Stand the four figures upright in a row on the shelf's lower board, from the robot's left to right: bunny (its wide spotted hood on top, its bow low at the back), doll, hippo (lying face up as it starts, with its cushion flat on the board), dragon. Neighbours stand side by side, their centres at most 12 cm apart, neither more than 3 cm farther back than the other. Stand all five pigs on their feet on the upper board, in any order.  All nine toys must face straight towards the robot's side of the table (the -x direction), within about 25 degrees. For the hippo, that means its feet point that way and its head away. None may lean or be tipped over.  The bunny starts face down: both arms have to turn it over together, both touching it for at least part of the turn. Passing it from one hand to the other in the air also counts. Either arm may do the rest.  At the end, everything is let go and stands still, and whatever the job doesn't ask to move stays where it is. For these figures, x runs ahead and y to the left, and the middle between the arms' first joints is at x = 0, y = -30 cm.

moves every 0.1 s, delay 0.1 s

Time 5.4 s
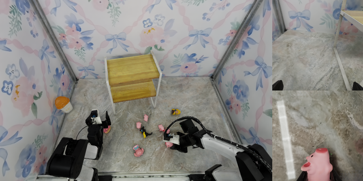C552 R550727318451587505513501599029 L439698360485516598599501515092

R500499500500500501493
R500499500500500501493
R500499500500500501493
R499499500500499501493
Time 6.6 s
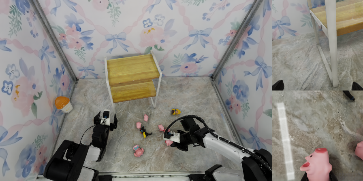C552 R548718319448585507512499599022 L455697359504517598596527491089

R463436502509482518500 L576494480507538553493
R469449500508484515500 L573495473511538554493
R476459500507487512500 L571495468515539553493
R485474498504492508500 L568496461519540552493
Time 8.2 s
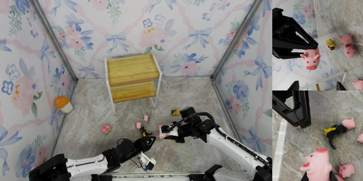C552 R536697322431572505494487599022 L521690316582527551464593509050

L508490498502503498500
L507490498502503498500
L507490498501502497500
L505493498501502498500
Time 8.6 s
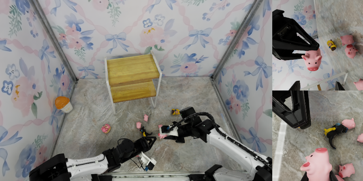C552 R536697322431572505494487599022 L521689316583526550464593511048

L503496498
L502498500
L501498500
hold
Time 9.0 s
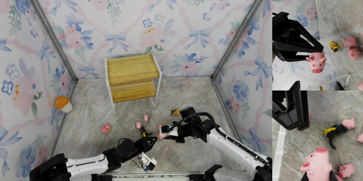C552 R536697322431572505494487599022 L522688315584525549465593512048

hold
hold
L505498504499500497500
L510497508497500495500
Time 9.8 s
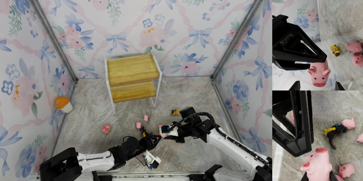C552 R536697322431572505494487599022 L529689318585525547467594511048

L510504512498498498500
L507504510498498499500
L503502508
L502501507
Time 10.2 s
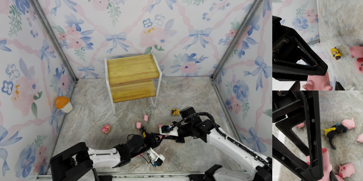C552 R536697322431572505494487599022 L533691320585525547467594510048

L499501506
L498502505
L498502505498498500495
L498502505498498500495
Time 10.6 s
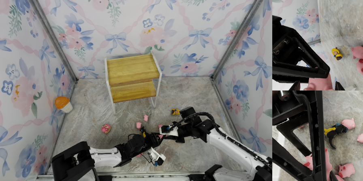C552 R536697322431572505494487599022 L534691321585524547467594510047

L498502504498498500493
L497503503498498500493
L498503502498499500493
L498502501499499500493
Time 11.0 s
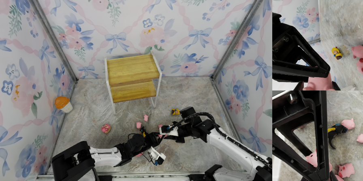C552 R536697322431572505494487599022 L534690322584524548468594509037

L499502501499500500493
R500502499 L499501500500500500493
R500502500 L499500500500500500493
R500502500 L500499500501500500493
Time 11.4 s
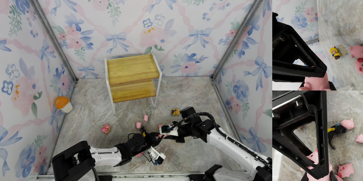C552 R536696322431572505494487599022 L534691322584525548467594508029

L500499500501500500493
L500499500501500500495
L500499500501500500506
hold
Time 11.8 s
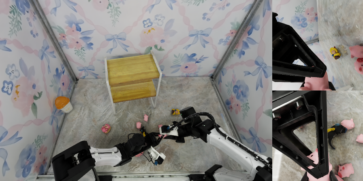C552 R536696322431572505494487599022 L533691322584526548467594508028

hold
R500502500499500500522
R500502499499500500522
R500502499499500500514
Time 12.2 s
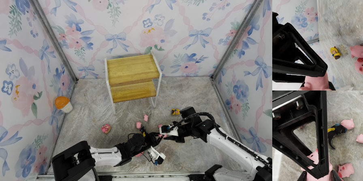C552 R536696322431572505494487599036 L534691322584525548467594508028

hold
R503500500 L499502499
R505498501 L499502499
R511491500500501500500 L499502499
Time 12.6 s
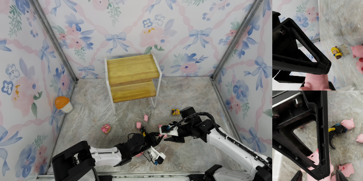C552 R536697322431572505494487599043 L534691322584524548468594509028

R516484499 L499502499
R523473507504507501500 L496496503497497499500
R526463515509513502500 L494490506494495498500
R530458531517525505517 L487474513487489495500
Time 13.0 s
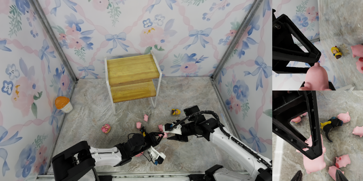C552 R542694324432573510500486599043 L533691322584525549468594508028

R533457545522536507517 L481458520482484491500
R534456555525543513528 L472444528474476486500
R535457559525546518520 L465443531468471484500
R531463553523541519511 L456453532460466482500
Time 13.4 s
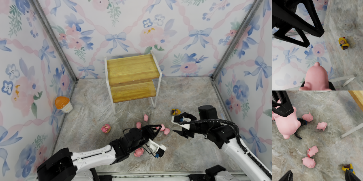C552 R551682335436562546532467589073 L528674329579522558480597491028

R527464546521535520500 L451462532456463480500
R520473532516525516500 L445468533454459475500
R516480521512518512500 L442469533454456471500
R510483513509511507500 L440469534458452465500
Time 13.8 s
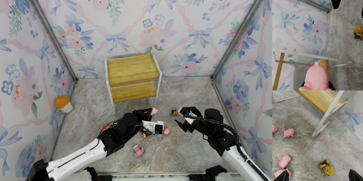C552 R557678346447545572561462569079 L515654341561528574514589456028

R507486508507507505500 L438468534461450461500
R505487506506505503500 L440475536466449457500
R504489505505504503500 L441481537470448456500
R504490504505503502500 L445487537477451456500
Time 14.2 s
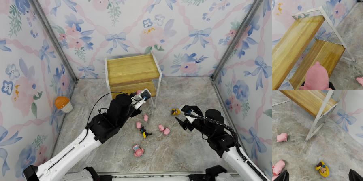C552 R558676348449541576566462565079 L497638354535534587568555451028

R503491503504503502500 L448486538483452456500
R503493502504502502500 L456490543489461463500
R502495502502502501500 L465491548492468470500
R501498501 L477498555495479481500
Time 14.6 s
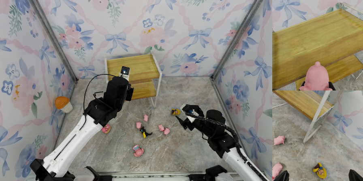C552 R559674349450538578568461562079 L483632368510539592597515483028

L485503560496487489500
L491506558498493494500
L495505555499497496500
L499504541501499497500
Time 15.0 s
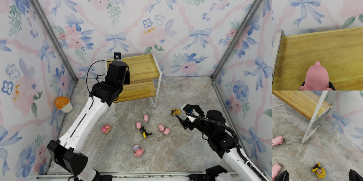C552 R559674349451537579569461561079 L477633388499541591600503500028

L500503531503500497500
L501507518
L501510511502501498500
L501515507500501500500
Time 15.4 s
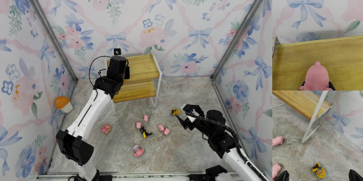C552 R559674349451537579569461561079 L476635397498540592600501501028

L500519505
L499512503498500500500
L499507502
L499503502
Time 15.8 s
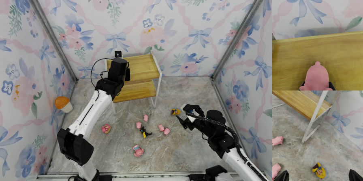C552 R559674349451537579569461561079 L476640398498541591600501501028

L499503502
L499503502
L499503502
L499503502
L499503502
L500503501
L501503501
L501503501
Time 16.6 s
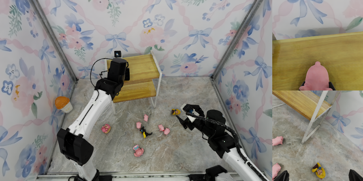C552 R559674349451537579569461561079 L476640398499541591600501501028

L501503501
L501503501
L501503501
L500502500
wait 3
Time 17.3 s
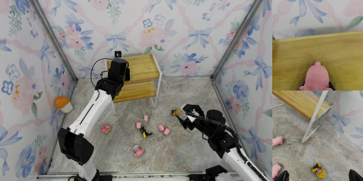C552 R559674349451538579569461561079 L476640398499542591600501501028

hold
L500501500
L500502500
L500503500
L500504499
L499504498
L499504497
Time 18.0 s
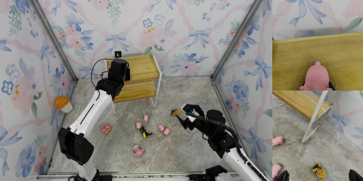C552 R559674349451538579569461561079 L477641399499540591600500501028

L499504497
L498504496
L498504496
L499504496
L499504496
L498504496
L499504496
L499504497
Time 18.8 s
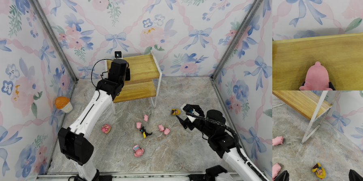C552 R559674349451538579569461561079 L477641399499540592600500501028

L499504498
L499503498
L499503498
L499503498
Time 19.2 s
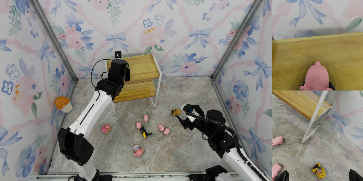C552 R559674349451538579569461561079 L476641399499540592600500501028

L500503499
L500503499
L500503500
L500503500
L500503500
L500503500
L500502500
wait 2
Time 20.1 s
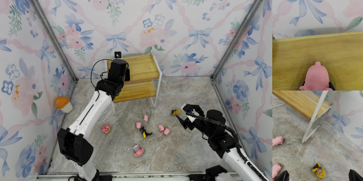C552 R559674349451538579569461561079 L476641398499541591600501501028

L500499501
L500499501500500501514
L500500501500500501514
L501498503501500500509
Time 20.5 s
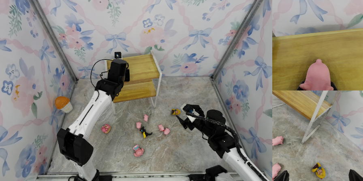C552 R559674349451538579569461561079 L476641398498543590600502501036

L503497503
L504495501
L505494499
L505489491
L503484483
L504477468500502500500
L505471455499503500500
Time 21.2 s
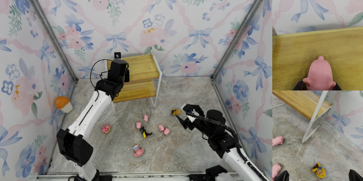C552 R559674349451538579569461561079 L476642396498545589600503501041

L508476443493508503500
L510480437489512506500
L514491433482518509505
L519502429477523511505
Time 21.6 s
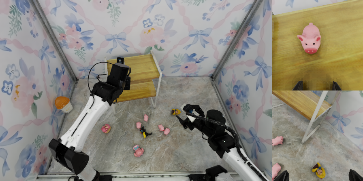C552 R559674349451538579569461561079 L479641379502558581599509491042

L521516428474526513510
L522525428473527513508
L523531434475526512512
L525532441477525510508
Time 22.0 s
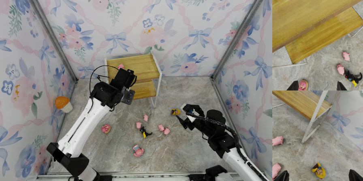C552 R559674349451538579569461561079 L485649357509581558591516463054

L527537449479523508511
L528545454480521508507
L528554458480519508512
L530556461482518508509
